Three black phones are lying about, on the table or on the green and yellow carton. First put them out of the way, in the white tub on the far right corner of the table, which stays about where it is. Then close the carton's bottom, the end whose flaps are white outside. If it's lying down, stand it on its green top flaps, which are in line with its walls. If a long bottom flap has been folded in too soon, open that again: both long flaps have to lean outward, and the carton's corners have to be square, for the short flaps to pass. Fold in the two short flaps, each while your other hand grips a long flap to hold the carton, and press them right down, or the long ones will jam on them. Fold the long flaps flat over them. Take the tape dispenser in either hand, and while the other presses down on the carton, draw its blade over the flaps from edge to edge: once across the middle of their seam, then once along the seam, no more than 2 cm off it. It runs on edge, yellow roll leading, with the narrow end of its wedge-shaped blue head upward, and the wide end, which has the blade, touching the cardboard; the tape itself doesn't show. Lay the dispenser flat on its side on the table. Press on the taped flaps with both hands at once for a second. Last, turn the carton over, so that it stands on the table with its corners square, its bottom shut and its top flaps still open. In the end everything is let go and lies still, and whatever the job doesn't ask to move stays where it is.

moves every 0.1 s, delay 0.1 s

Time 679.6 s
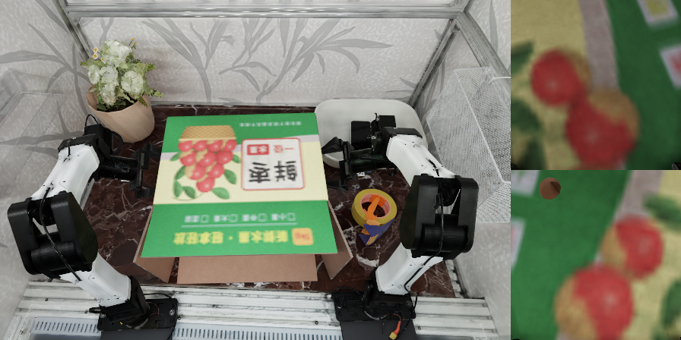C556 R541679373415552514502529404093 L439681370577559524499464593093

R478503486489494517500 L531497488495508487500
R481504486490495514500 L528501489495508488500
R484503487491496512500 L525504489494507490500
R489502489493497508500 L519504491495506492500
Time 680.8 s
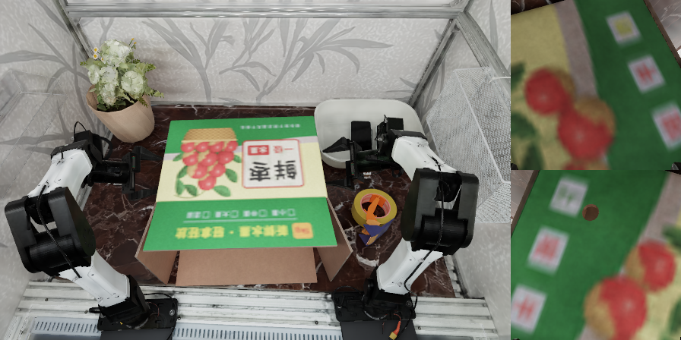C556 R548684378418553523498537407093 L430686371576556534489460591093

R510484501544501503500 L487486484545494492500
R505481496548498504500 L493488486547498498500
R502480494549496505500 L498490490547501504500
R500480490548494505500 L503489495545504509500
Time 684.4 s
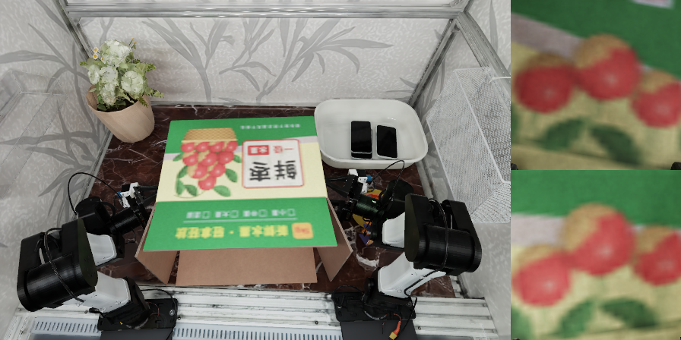C556 R542687359410504543499599488093 L439688358581508558499401516093

R485497491502488502500 L520493491501514497500
R483497485500486502500 L525494484500517495500
R481499482498485503500 L527496481497518494500
R480501480495484503500 L529498479495519492500
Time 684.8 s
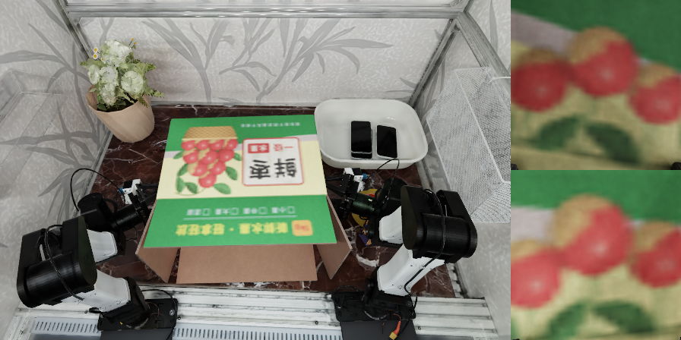C556 R541687360409504542499599490093 L440688359582508557501401513093

R480493479492485503500 L529490479491518491500
R480485479488486503500 L529482478487517489500
R480473476481487503500 L530470476480516488500
R480465474475486503500 L531462473475515486500
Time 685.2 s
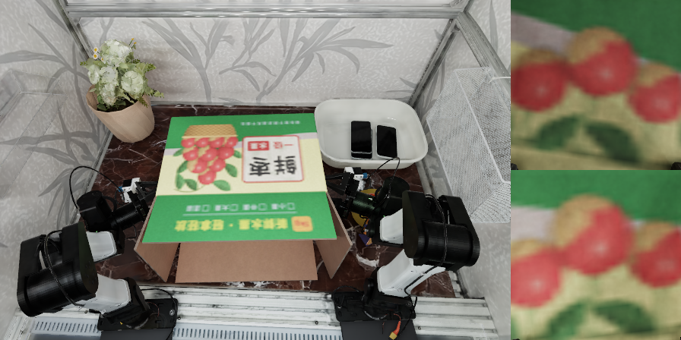C556 R541685360410505543499599487093 L440685359581510558501401516093

R481464473470486503500 L532461472470515486500
R482468472466487503500 L533466471466514485500
R482473470462488503500 L534470471461513485500
R482472468460489504500 L534469470460512485500
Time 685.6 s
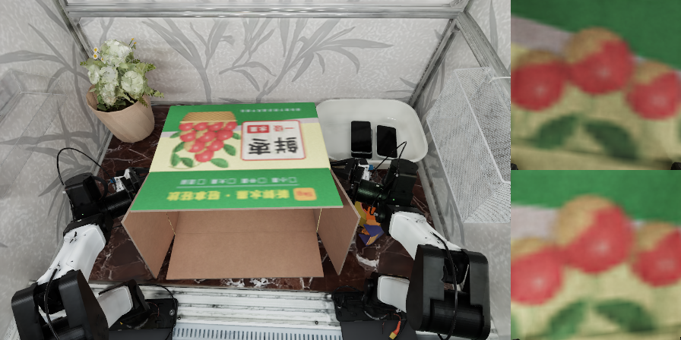C556 R541672361411514544500595470093 L440672360579520558500405532093

R482470468460490504500 L535467470459511485500
R481469468460490504500 L535467471459511484500
R481471469459490504500 L536473473458510483500
R480473470458490505500 L536476474457509483500
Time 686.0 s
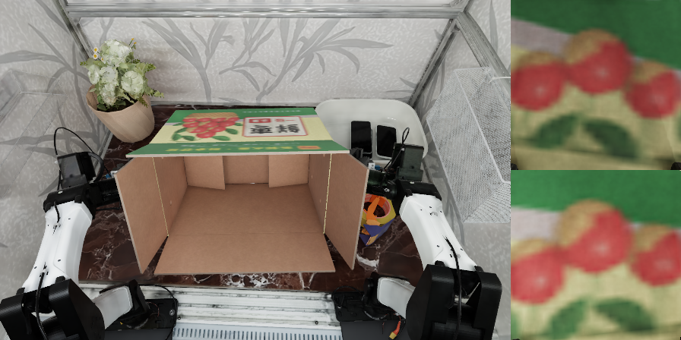C556 R542666361415529543500583445093 L441666359577536552500417556093

R480477473458490506500 L536477475457509483500
R479476474457491508500 L537476476457508483500
R478475476458491509500 L537476479458507482500
R477474477459492509500 L537476480459506483500
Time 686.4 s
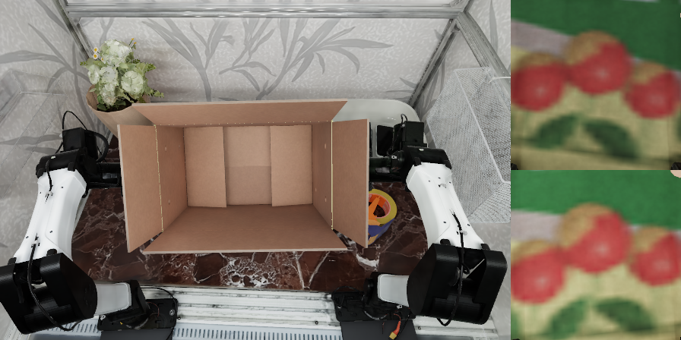C556 R544662362419549531502555417093 L442663360577553536499446584093

R476475480462493510500 L536477482460506482500
R475476482463494511500 L536478484461505482500
R474481485465495511500 L536483486464504482500
R473485488467495511500 L536486487466503482500
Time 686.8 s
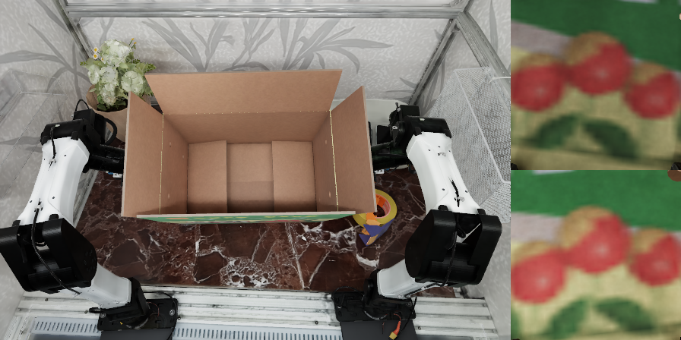C556 R545662364421560515502528404093 L444663362577562518499474597093

R471489490471496512500 L535490489470502483500
R470491493474496513500 L535493492473502483500
R469491492482497514500 L534493492481502483500
R468490492488497516500 L533492492487502483500
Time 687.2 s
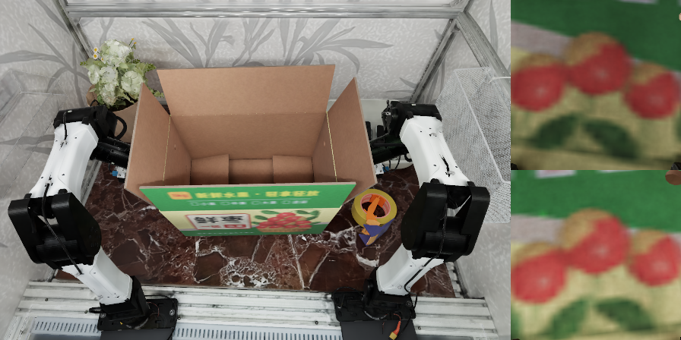C556 R546667366423564502503507400093 L444668363577564505498495600093

R468489489492497517500 L533491489490502483500
R468491489492497518500 L534494489491502483500
R468492489492497518500 L534497488491502483500
R468492490493497519500 L534497489492502483500
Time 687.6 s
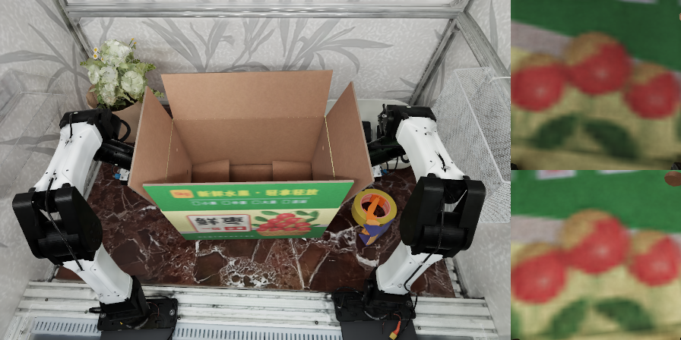C556 R546671366424565500503504400093 L444673363576564503498498600093

R468492490493497520500 L534495489492502483500
R468491490492498520500 L534493488491502483500
R469492488491498520500 L533493487490502483500
R470492486489497519500 L533493485489502484500
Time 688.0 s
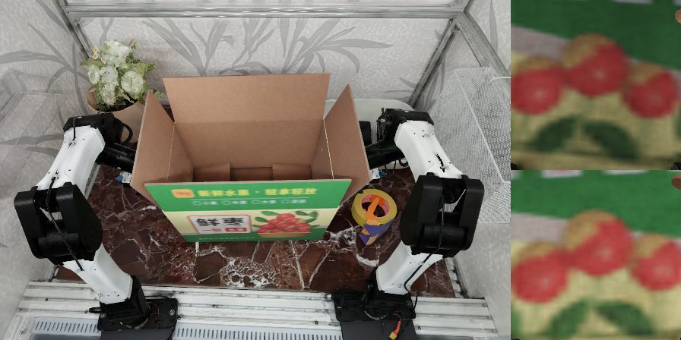C556 R546674367423564502503506400093 L444676364577564504498497600093

R474494485489497515500 L528497483489502487500
R479498485488497512500 L524500482488502490500
R487506486488497507500 L514508482488502495500
R495512488489498503500 L505513484488502500500
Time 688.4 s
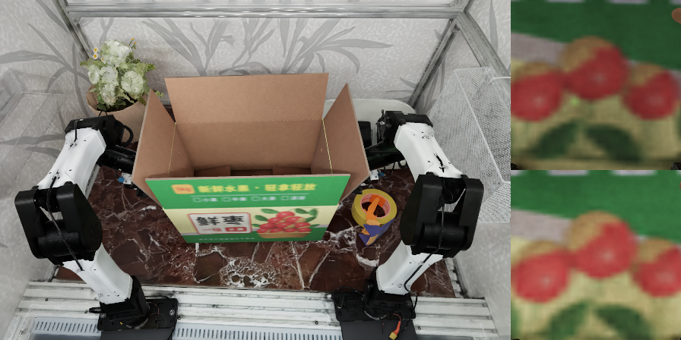C556 R546676367423563502503507400093 L444678364577564504498496600093

R503514492490500502500 L496514486489499501500
R512513495492503500500 L487514490490497502500
R524510501492509501500 L474512492490491501500
R534507505491514502500 L464509496491487500500
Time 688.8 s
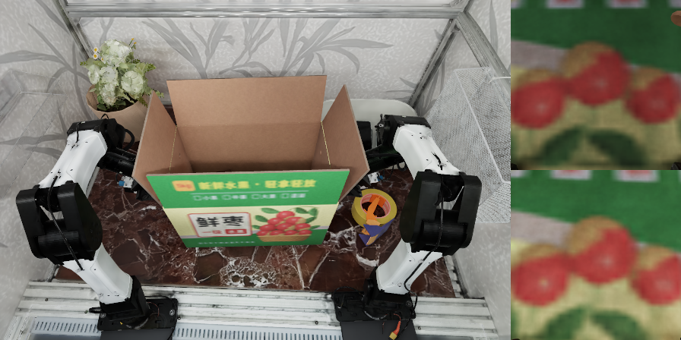C556 R547678366422563501503505400093 L443680363576565503497499600093

R532505506492514502500 L465507496491486499500
R524505504492511502500 L473506495492489499500
R511505499492505502500 L487506493492494499500
R504505497492503502500 L495506492492497499500
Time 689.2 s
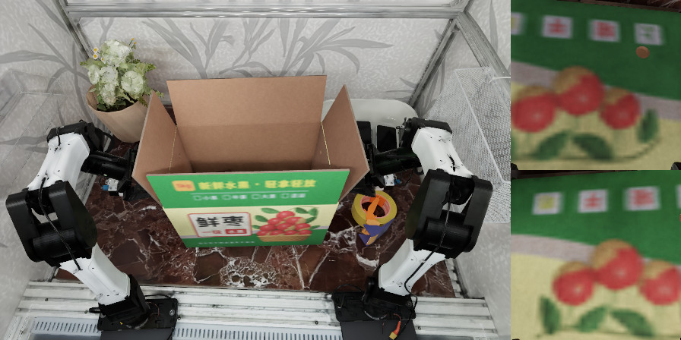C556 R557679369423563511490505401093 L433681365575565512485500599093

R500504496492501502500 L499506492492499499500
R500504496493501502500 L499506492492499499500
R500503496493501502500 L499506492492499499500
R500503496493501502500 L499505492492499499500
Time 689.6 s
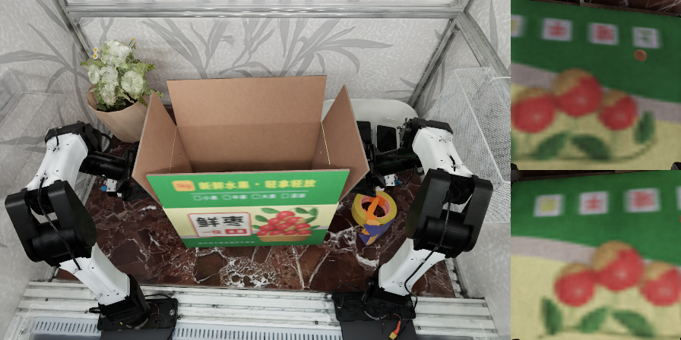C556 R558679369423563511489504401093 L432681364575565512483501599093

R500503496494501502500 L499503493494499499500
R500501497495501502500 L500502495496499499500
R500499498497501501500 L500500497
hold
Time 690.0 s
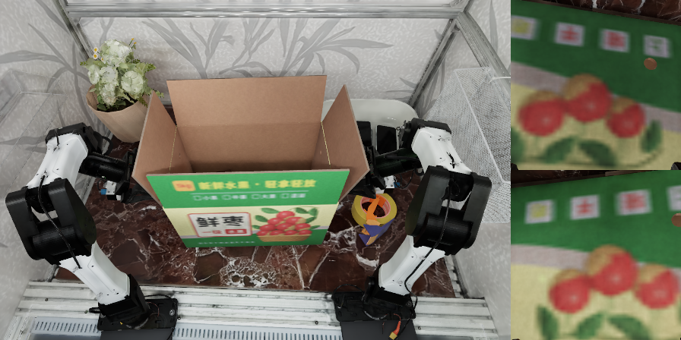C556 R558681368422562508489499401093 L431682363576565509483506598093

R500498501
R500498501
R500498502
R500498502
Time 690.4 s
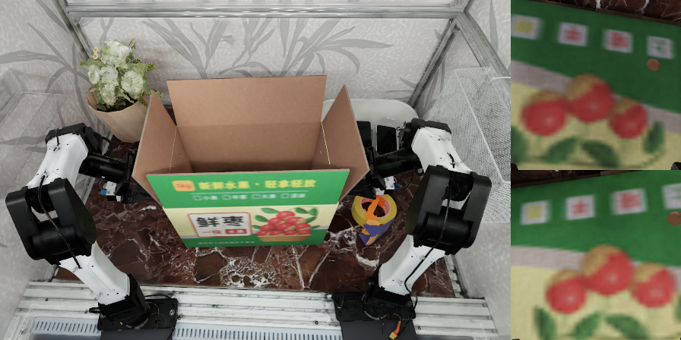C556 R558681368422562508488498401093 L431682362576565509483507598093

R500498502
hold
hold
hold
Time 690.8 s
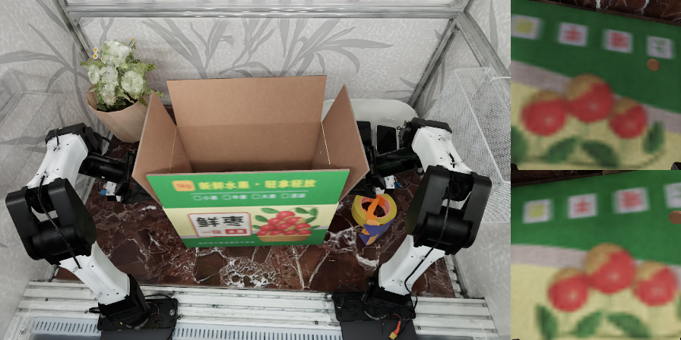C556 R558680368422562508488498401093 L431682362576565509483507598093

hold
hold
hold
hold
